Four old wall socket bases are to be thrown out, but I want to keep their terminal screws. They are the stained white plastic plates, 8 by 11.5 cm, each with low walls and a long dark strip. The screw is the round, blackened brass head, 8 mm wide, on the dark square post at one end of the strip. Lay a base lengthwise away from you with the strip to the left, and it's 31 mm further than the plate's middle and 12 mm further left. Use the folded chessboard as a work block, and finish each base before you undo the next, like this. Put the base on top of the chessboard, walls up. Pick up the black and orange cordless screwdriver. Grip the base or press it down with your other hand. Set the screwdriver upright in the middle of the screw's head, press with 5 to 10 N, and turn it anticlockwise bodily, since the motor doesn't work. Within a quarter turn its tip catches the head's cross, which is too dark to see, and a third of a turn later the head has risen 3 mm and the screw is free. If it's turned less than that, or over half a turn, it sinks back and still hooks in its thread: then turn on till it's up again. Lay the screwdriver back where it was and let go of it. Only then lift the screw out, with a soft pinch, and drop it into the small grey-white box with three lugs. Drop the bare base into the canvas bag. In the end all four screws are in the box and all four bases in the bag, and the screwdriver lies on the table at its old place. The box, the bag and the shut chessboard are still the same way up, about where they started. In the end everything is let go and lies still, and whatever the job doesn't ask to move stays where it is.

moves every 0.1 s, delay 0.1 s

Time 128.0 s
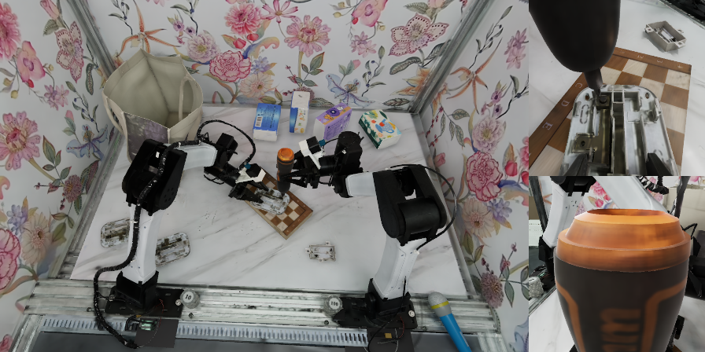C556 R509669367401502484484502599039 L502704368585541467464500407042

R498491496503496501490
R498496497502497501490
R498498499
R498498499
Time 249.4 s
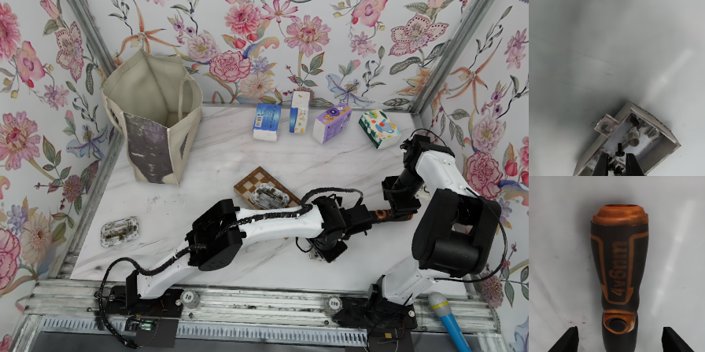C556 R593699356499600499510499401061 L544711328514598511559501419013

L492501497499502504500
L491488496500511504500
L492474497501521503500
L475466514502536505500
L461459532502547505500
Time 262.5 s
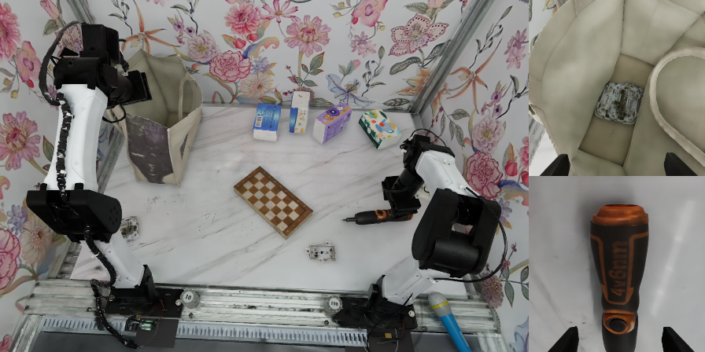C556 R593699356499600499510499401061 L413634400484575564595494531068

L491527412487464486500
L489544421487462485500
L489553428487461483500
L486563439489459482500
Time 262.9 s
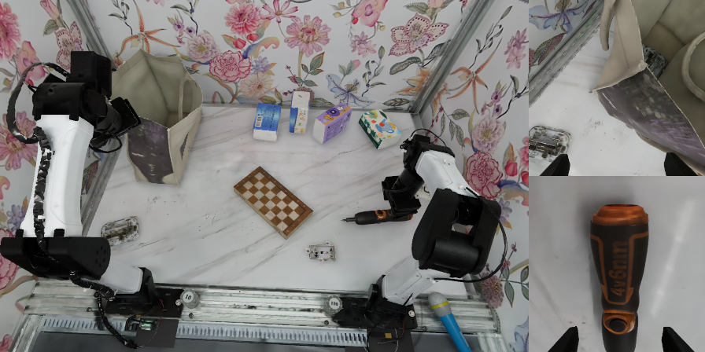C556 R593699356499600499510499401061 L411640373477584549578486561068

L484569448490458481500
L482577460491456480500
L483580472494456479500
L484583482495457479500
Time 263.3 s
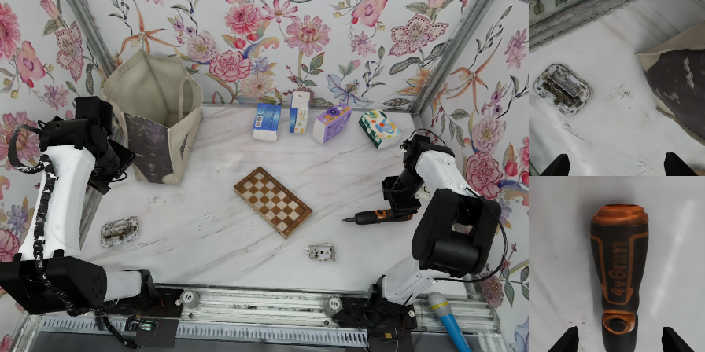C556 R593699356499600499510499401061 L405663355476593526544486589068

L484585488496457479500
L485583488494460480500
L486583486492462480500
L492567486491471484500
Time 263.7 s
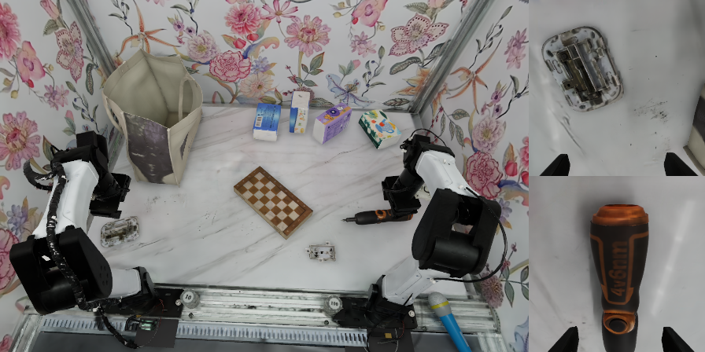C556 R593699356499600499510499401061 L399690348488599509499491600068

L496550487492478488500
L500527493496487493500
L502514494497493496500
L503508493497496497500
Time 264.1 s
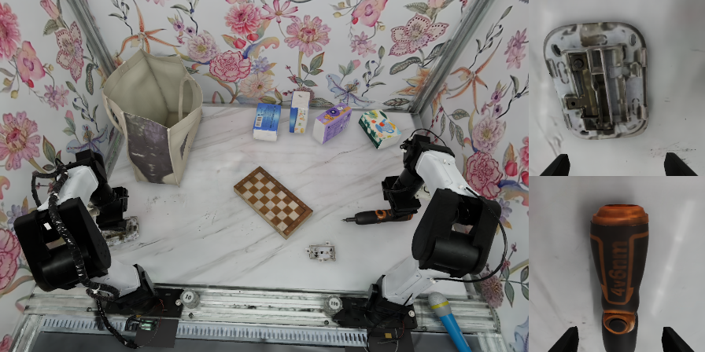C556 R593699356499600499510499401061 L396704346497600502477497597068

L504507491496498497500
L505507489495498497500
L505507488494499497500
L505506489495499497500
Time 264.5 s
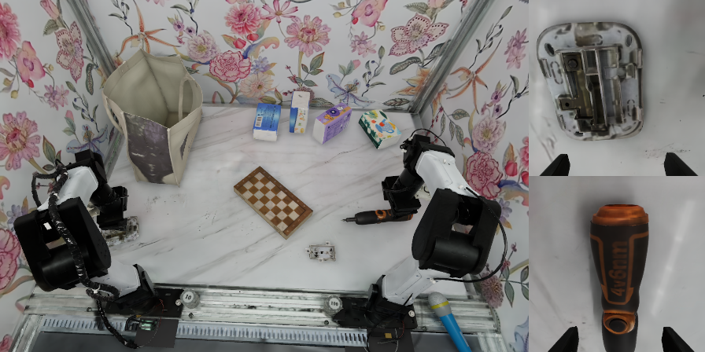C556 R593699356499600499510499401061 L396704347497600503476496597068

L504505490495499497500
L503503492496499498500
L502501495
L502500497
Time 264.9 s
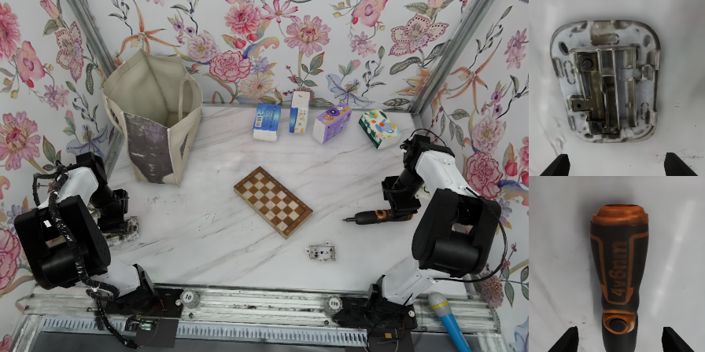C556 R593699356499600499510499401061 L397706344499600499474501597068

L501500499
hold
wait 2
L496507502502498501500
L492514503503495501500
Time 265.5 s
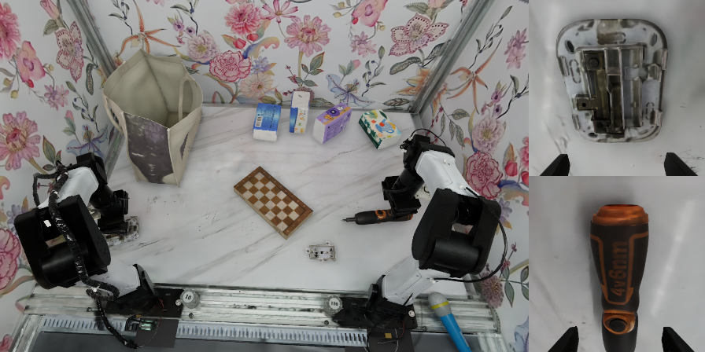C556 R593699356499600499510499401061 L397706344500600498474502597068

L492518503503495501500
L493517505503496501500
L495513507503498502500
L495511507503498502500
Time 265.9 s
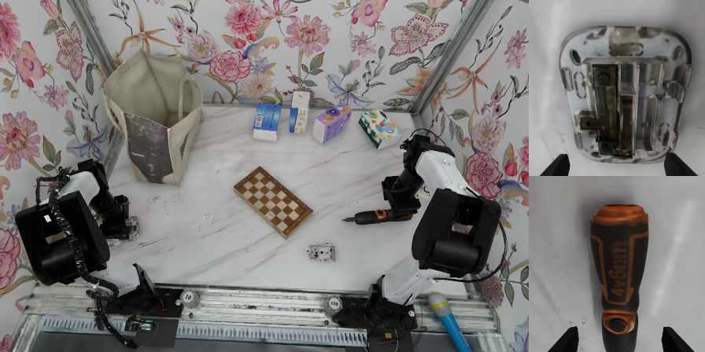C556 R593699356499600499510499401061 L397712342500600497470503595068

L496509507503499502500
L496508506503499501500
L496507506503500501500
L496506506
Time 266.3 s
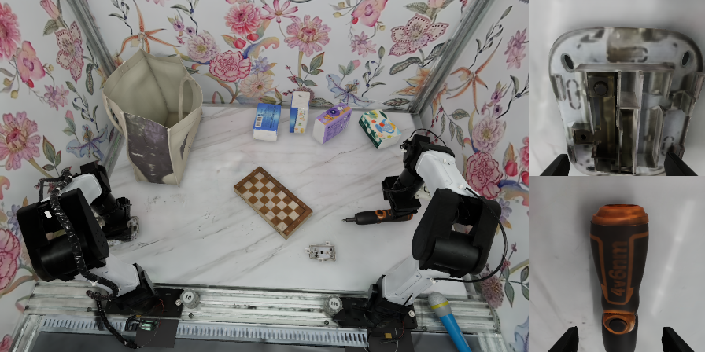C556 R593699356499600499510499401061 L397714342500600497469503595068

L497506505
L497506505
L497506504
L497507504502500501500
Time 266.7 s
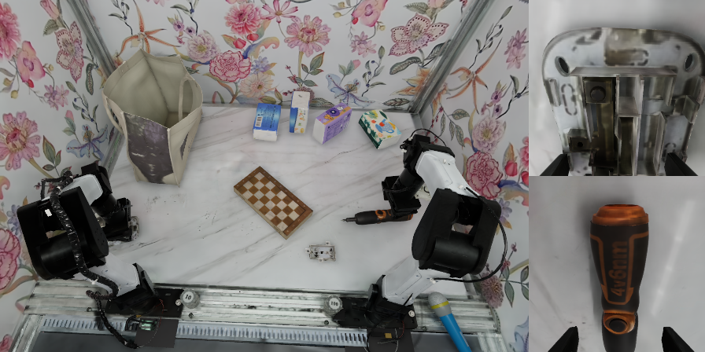C556 R593699356499600499510499401061 L397715342500600497469503595068

L497507504
L497507504
L498507503501500501460
L498506503501500501460
L499506500500500500460
L500506499499500500460
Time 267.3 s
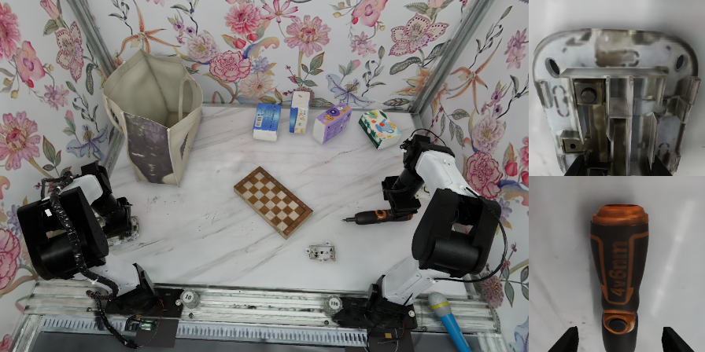C556 R593699356499600499510499401061 L396715343499600499469501595042

L503505494497500498460
L506504489495500497460
L505491489495500497490
L505478490495500497490
L502467495498500499490
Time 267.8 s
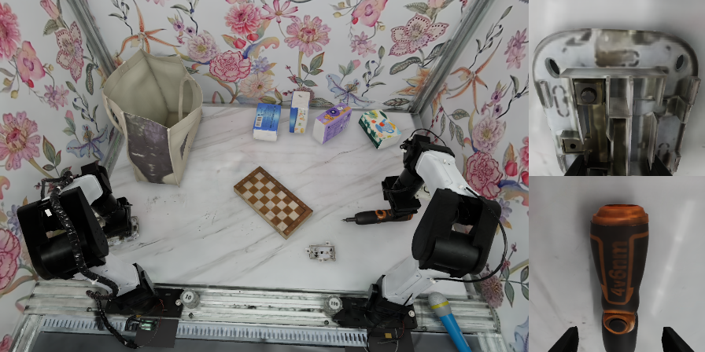C556 R593699356499600499510499401061 L397715342500600497469503595042

L496458505503500502490
L494464509505500503490
L496476506504500502490
L499487501
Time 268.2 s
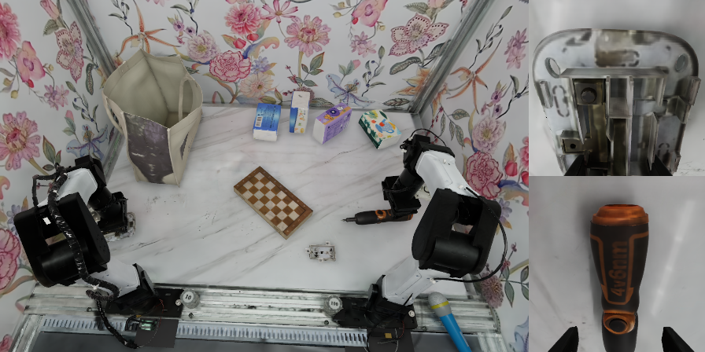C556 R593699356499600499510499401061 L396707343500600497469502595042

L499490500
L498490502
L497490503
L497491504503500502490
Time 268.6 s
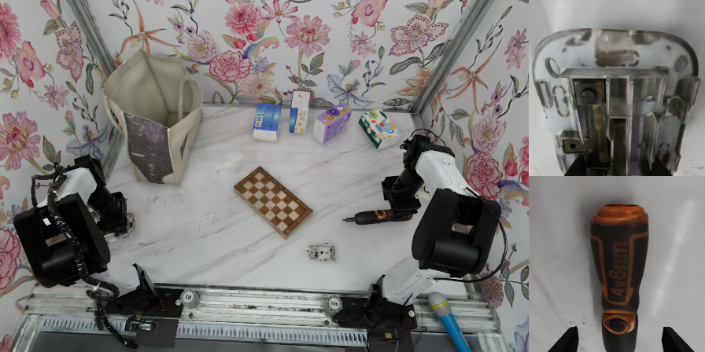C556 R593699356499600499510499401061 L397706342501600496469504595042

L497492504503500502490
L499496503
L499499501
L500500501
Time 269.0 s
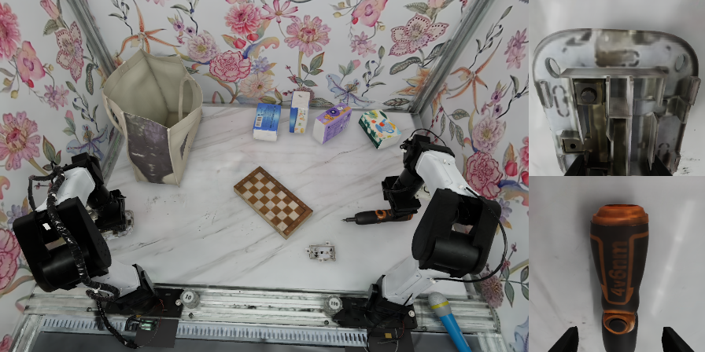C556 R593699356499600499510499401061 L396704343499600499469501595042

hold
L510498499498514500490
L521497496497527500490
L537493497497544501490
L548491497497555502490
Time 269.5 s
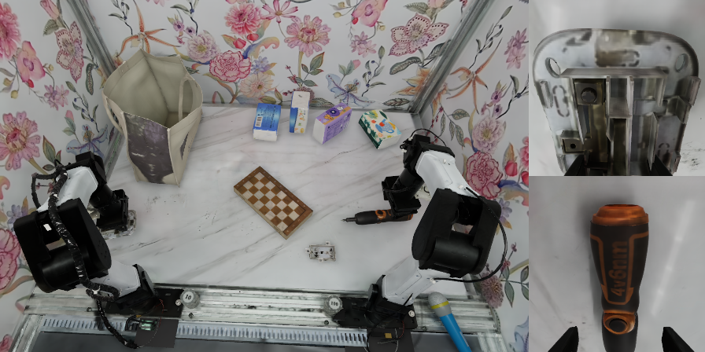C556 R593699356499600499510499401061 L399703343499600498482502598042

L554493496497562502490
L554496494495565502490
L551498494495566503490
L549498497496566504490
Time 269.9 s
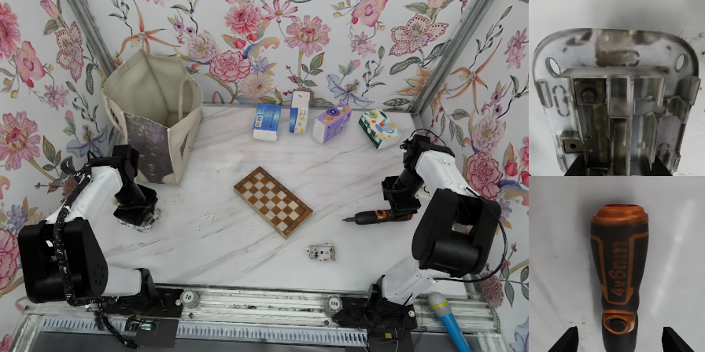C556 R593699356499600499510499401061 L417699345498600500544501590042

L548496501497567504490
L548494506499567503490
L548494511499568503490
L548497511498568503490
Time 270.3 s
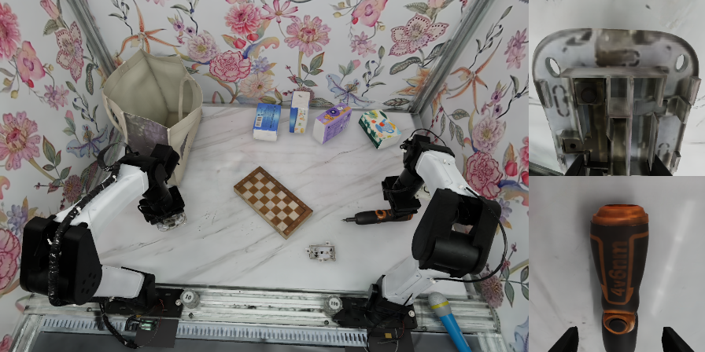C556 R593699356499600499510499401061 L435697345496600501591503541042

L549498512497569504490
L550498514498569503490
L551499516498570503490
L551500517498570502490
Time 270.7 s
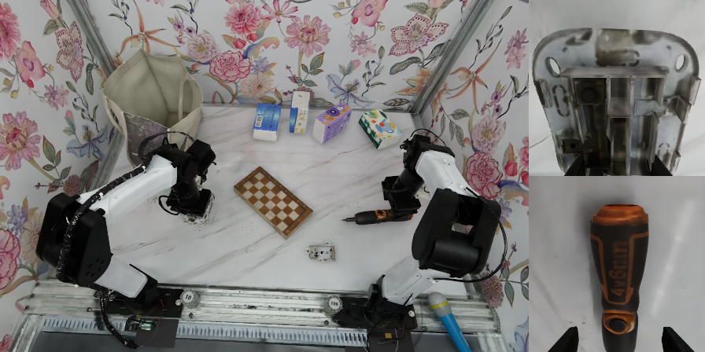C556 R593699356499600499510499401061 L452695348496600502596504473042

L551502519497571502490
L551503521497571502490
L551504522496572502490
L551505522496572502490
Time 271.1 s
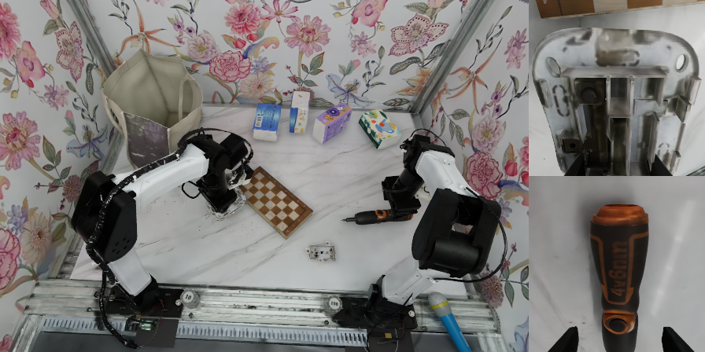C556 R593699356499600499510499401061 L472694356498600503550504414042

L549507523495572501490
L547509523494573501490
L550511532498566499490
L555513538501560497490
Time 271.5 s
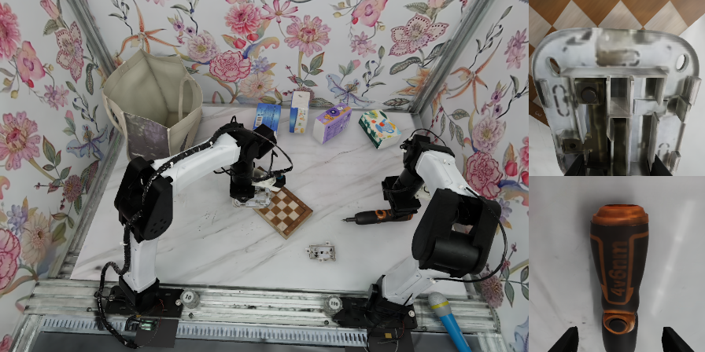C556 R593699356499600499510499401061 L487694364499600503493503400042

L542525527500544497490
L527537512497532499490
L511539497495519501490
L508535495495512500490
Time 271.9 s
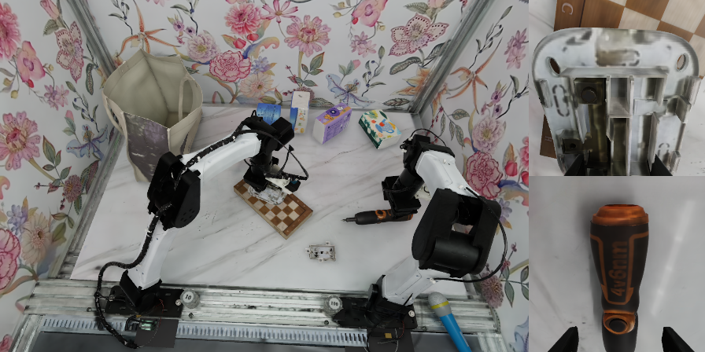C556 R593699356499600499510499401061 L498700373501600504452504412042

L507528495496507499490
L508524496497505499490
L507523495497503499490
L505525492496503500490
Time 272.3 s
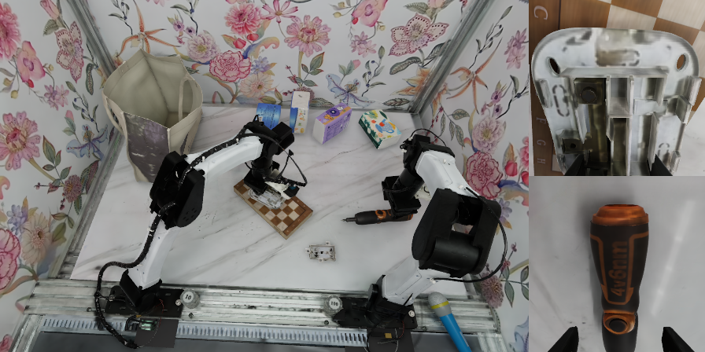C556 R593699356499600499510499401061 L499703373501600503449504414042

L505520493496502500527
L506514495497502499527
L507511496497502499525
L507511496497502499500
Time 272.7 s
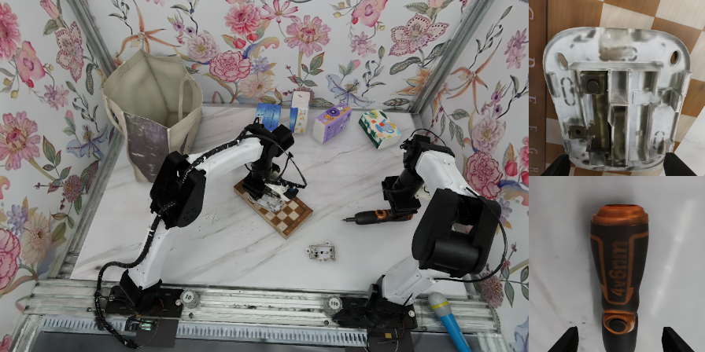C556 R593699356499600499510499401061 L498705373500600503449502414067

L507511496497502499500
L507512496497502499500
L507512496497502499500
L506511496497502499500
L505507498
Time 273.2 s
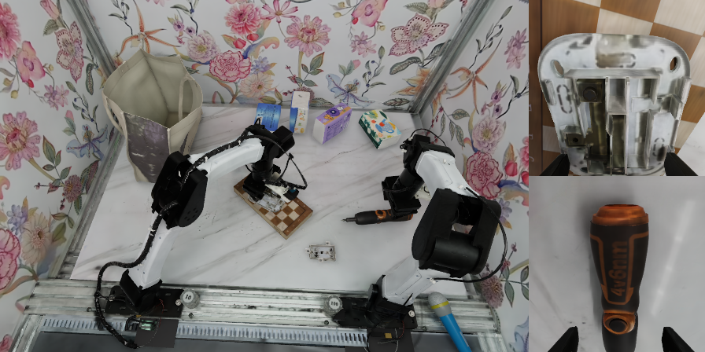C556 R593699356499600499510499401061 L499706372500600501448501415068

L504503500
L503500501
L502500500
hold
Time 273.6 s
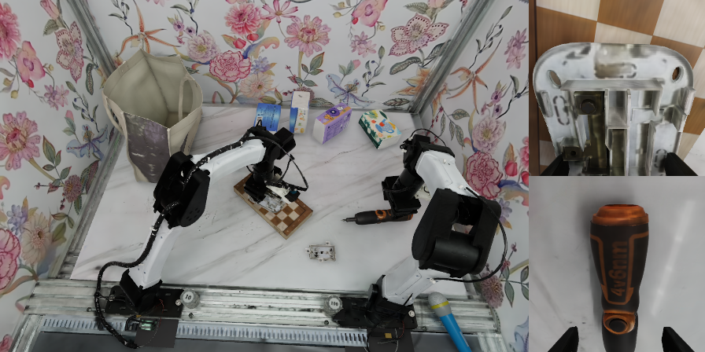C556 R593699356499600499510499401061 L500707372501600499447500415068

hold
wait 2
R502512505503499500495 L501486489494503498500
R504524509507499500495 L504471478488506495500
R503533508506499500500 L511458483482508481500
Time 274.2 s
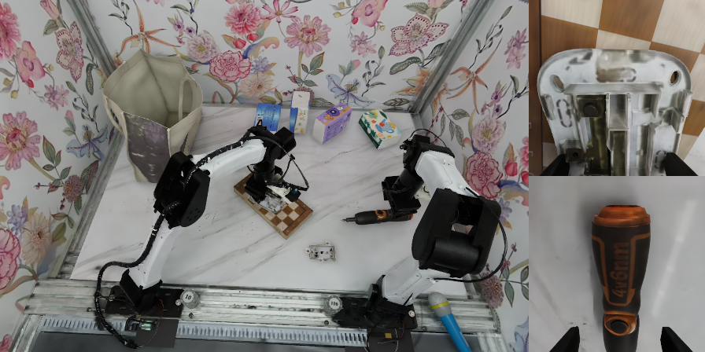C556 R593701356500600500511500401057 L501704370504600497445500416068

R502535508505499500500 L515454489477509468500
R502531507503499500500 L508468495471507456500
R500529503501499501500 L498482501467505449500
R500519503 L491498500466502447500
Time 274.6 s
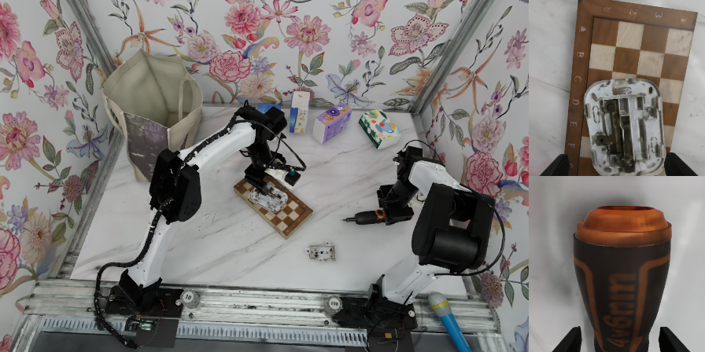C556 R593712356499600500511500401057 L505692371538589475441503419068

R501510503 L492506498467499446500
R501503504 L495510494473496454500
R501502503 L497509495479493463500
R500502501 L501500496488495475500
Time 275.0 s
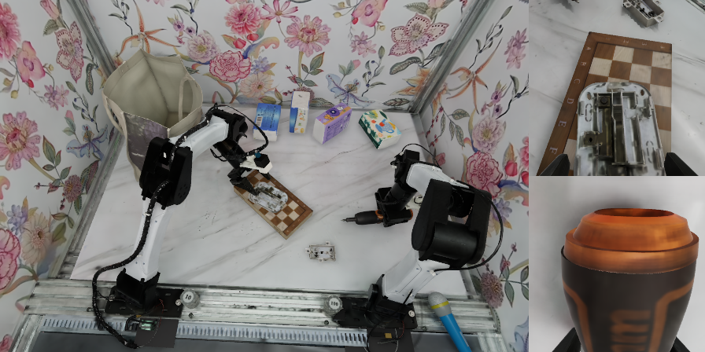C556 R593714356499600500512501401057 L499699372570555454446498416068

L504492499494497483500
L505490499498498490500
L502492498498499494500
R500501500500500500460 L501495498497499496500
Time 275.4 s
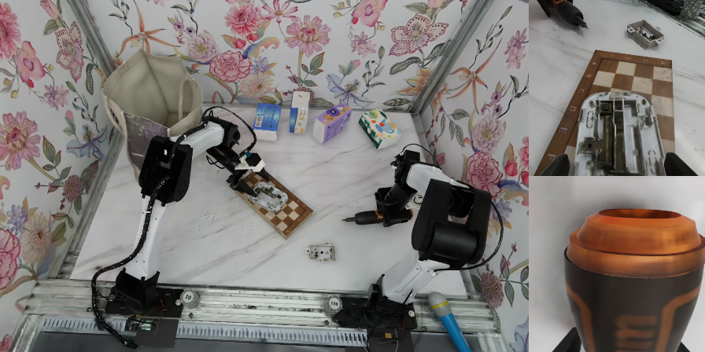C556 R593715356499600501512501401057 L501698372577545454448502415068

R500500500500500500460 L500495497497499497500
R500500501500500500462 L499496497497499498500
R500500502500500500462 L499498496497499500500
R500500502501500500462 L498499497
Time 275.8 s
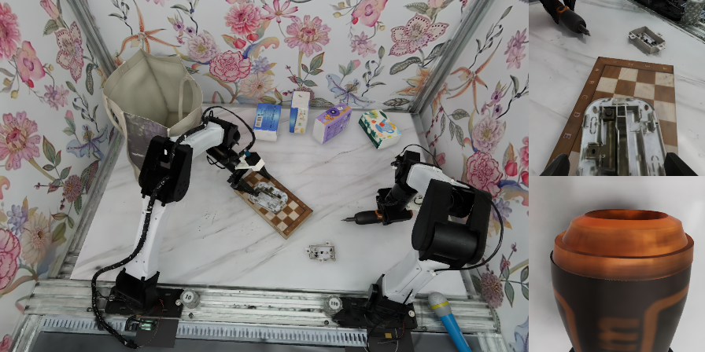C556 R593715356499600500512500401039 L501697372578542454448502415068

R499500497498500501490 L499499498
R497500492496500501490 L499497499
R498489492496500501490 L500498499
R498478492497500501490 L500498500
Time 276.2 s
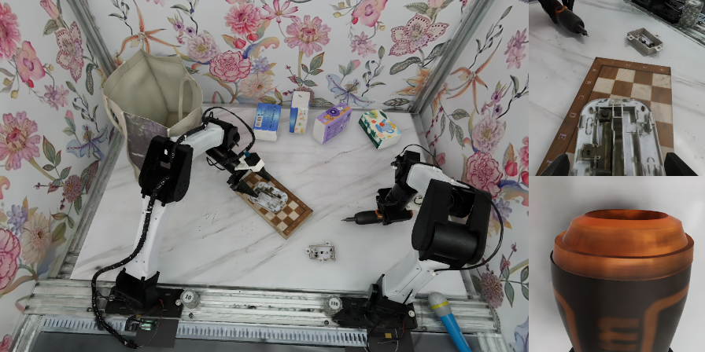C556 R593715356499600500512500401039 L501698371578541453448501415068

R499468496499500501490 L500498500
R501460503502500499490 L500497501
R503463508505500498490 L500498500
R503470506505500498490 L500498500
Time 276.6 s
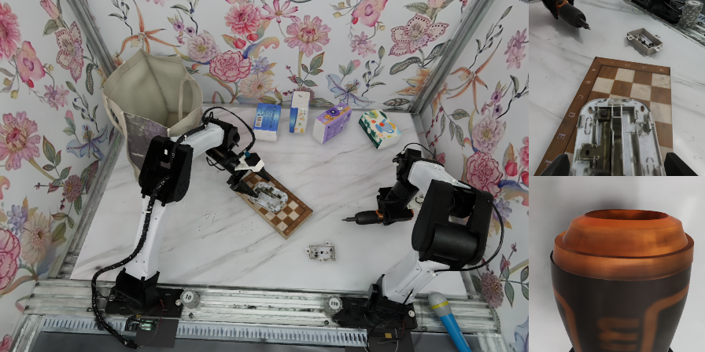C556 R593710356497600498512499401039 L501698371578541453448500414068

R502479501 L500498501
R501483499 L500497501
R501483501 L500497501
R502483502 L500498501
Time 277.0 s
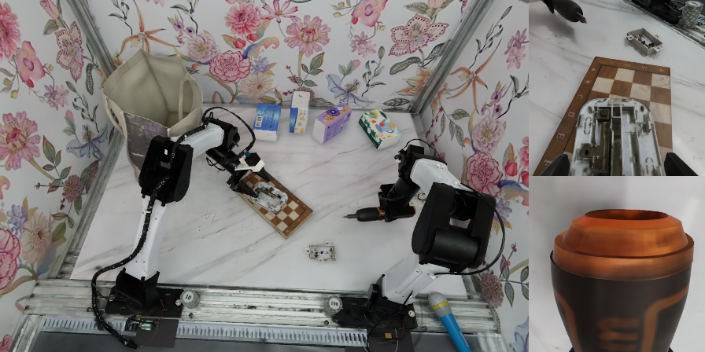C556 R593708355497600498512499401039 L501698371578541453448500414068

R502484503503501499490 L500498501
R502489503 L500498501
R501495501
hold
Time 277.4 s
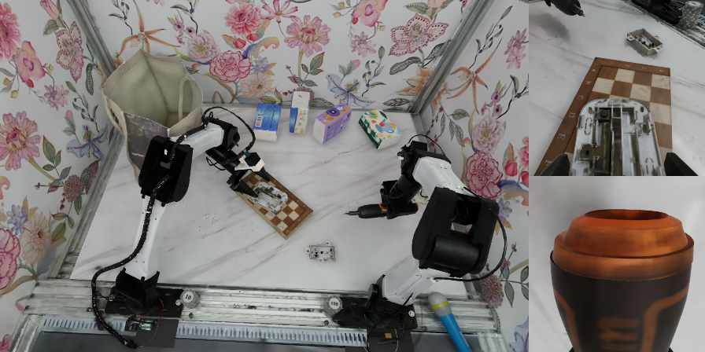C556 R593704356498600501512501401039 L501697371578541453448500414068

hold
hold
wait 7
R500493505504493492490 L500505502
R499484509508486484490 L500510503502500499500
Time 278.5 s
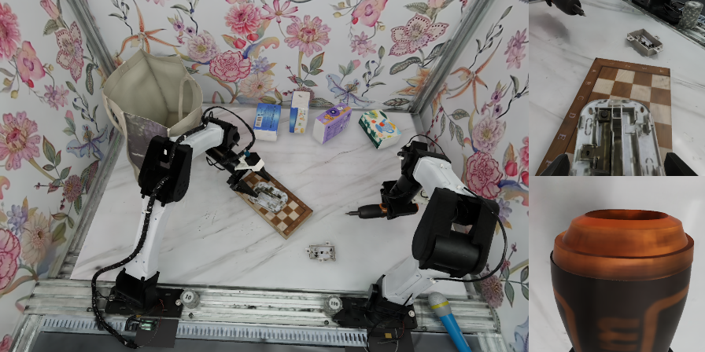C556 R593704356499600501512501401039 L501697371578541453448500414068

R484465516519475475490 L500514503
R468449521527466470490 L500519502
R455434524536463469490 L498522499499499500500
R451426529542464469490 L497526497497499501500
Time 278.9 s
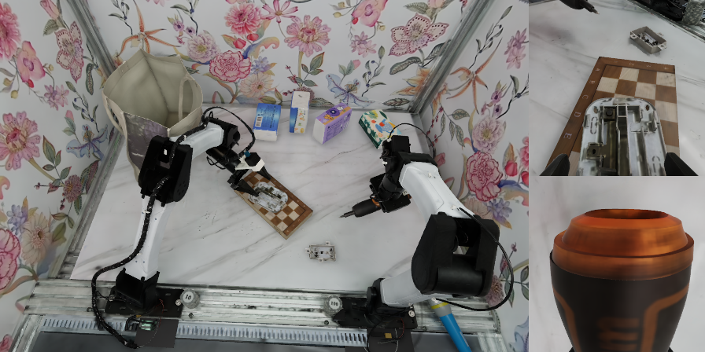C556 R582690360519595526544516411039 L501698372579542455448504414068

R449418533549469470490 L497522497496499501500
R446412536555472472490 L498517499497499501500
R444409531559479473490 L498516499496499501500
R442405525563485475490 L498516498496499501500
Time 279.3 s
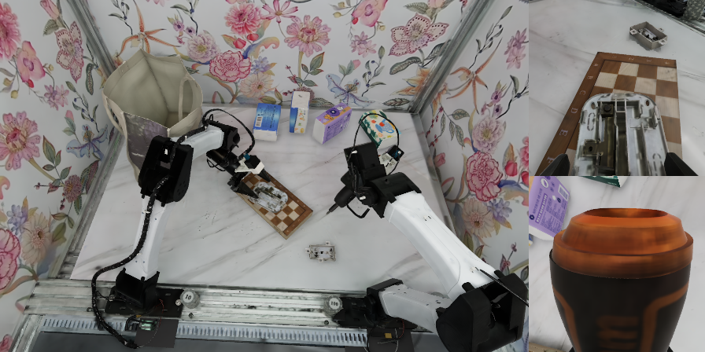C556 R561668367521566573579532448039 L501700372579542455449505414068

R441422512559494473490 L498516498496499501500
R442437502554503474490 L498516497496499502500
R432471497541510473490 L498514498496499502500
R415501494530513471490 L498512499496499501500
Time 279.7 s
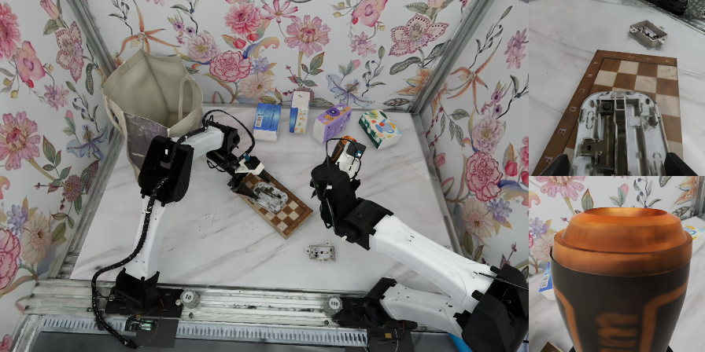C556 R544656370519529594593525474039 L501701371579542455449504414068

R413518495521514475490 L498509499
R415530496515513479490 L499504499
R433526497511512487490
R453513500510511497490 L500498501
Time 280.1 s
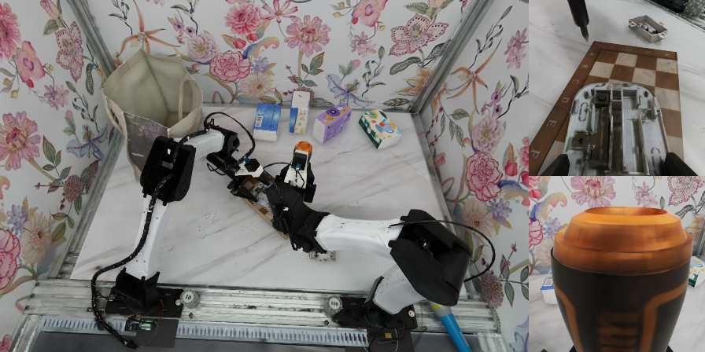C556 R518668373528508596596493473039 L501705371578541454449500414068

R480493500509509506490 L500498501501500500462
R500478499509508511490 L500498500500500500462
R506480499507506511490 L500498500500500500479
R503485499505503509490 L501498500500500500489
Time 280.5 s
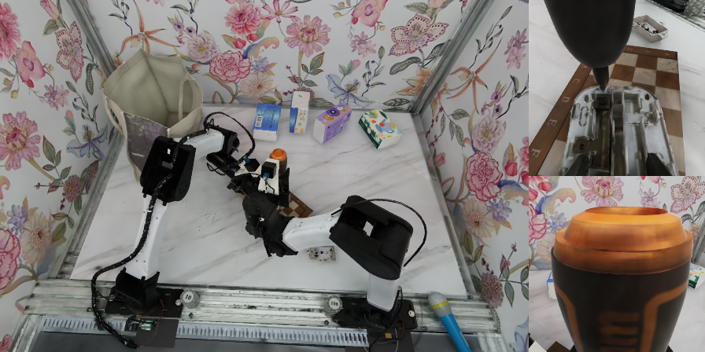C556 R512669373533503594594492467039 L500705371579541454449500414042

R501489500504501507490 L501498500500500500489
R500490500504501506490 L500498500500500500489
R500491500504500506490 L500498500
R499493500503500505490 L500498500
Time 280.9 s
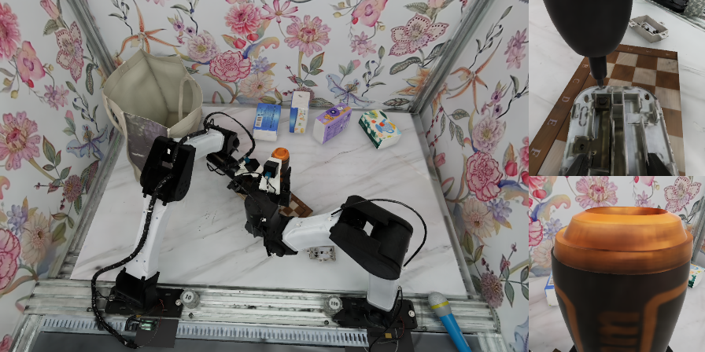C556 R513667373535502594594497465039 L500705371579541454449500414042

R499497500501499503490 L500498500
L500498500
L500498500
L500498500
